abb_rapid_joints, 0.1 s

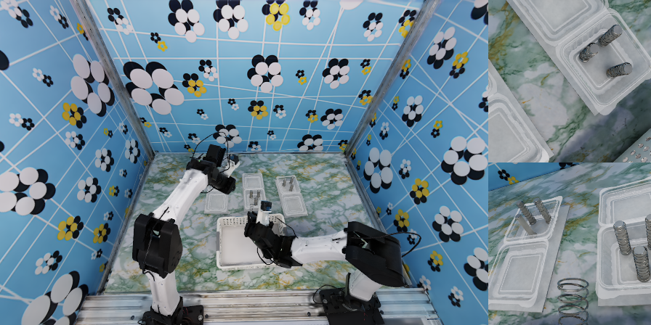R joints 62 99 44 25 44 45, 303 9 126, 91 22 -36, 8 -93 -37, 15. L joints -23 109 100 -54 15 12, 409 87 180, 28 -40 -88, -64 -76 14, 35. Camera -74 84 878, 66 -7 -75, -10 -99 1
T_ROB_R: MoveAbsJ [62.0,99.3,44.0,25.3,44.1,45.0], vmax, fine, tool0;
T_ROB_R: g_MoveTo 14.9;
T_ROB_L: MoveAbsJ [-22.9,109.3,99.6,-54.2,15.1,11.9], vmax, fine, tool0;
T_ROB_L: g_MoveTo 34.7;

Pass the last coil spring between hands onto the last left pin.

T_ROB_R: MoveAbsJ [59.4,104.0,39.2,55.0,41.2,24.9], vmax, fine, tool0;
T_ROB_R: g_MoveTo 0.0;
T_ROB_L: MoveAbsJ [-23.8,109.3,105.3,-66.5,23.2,22.6], vmax, fine, tool0;
